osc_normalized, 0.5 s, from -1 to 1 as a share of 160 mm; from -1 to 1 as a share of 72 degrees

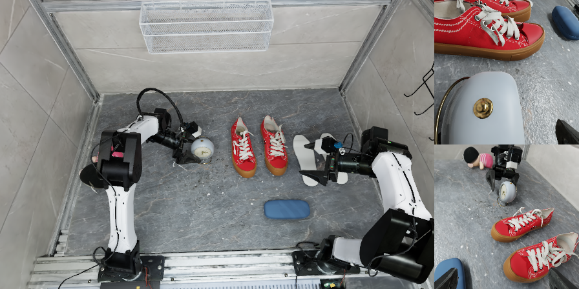R 261 -241 217, 35 84 -41, 94 -33 13, 84. L 395 97 57, -16 -86 -49, -98 6 21, 92. Camera -102 36 900, 53 -1 -85, -3 -100 -1

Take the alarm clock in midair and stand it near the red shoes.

[0.000, 0.000, 0.000, 0.000, 0.000, 0.000, -0.82, -0.061, 0.092, 0.053, 0.003, 0.032, -0.015, -0.96]
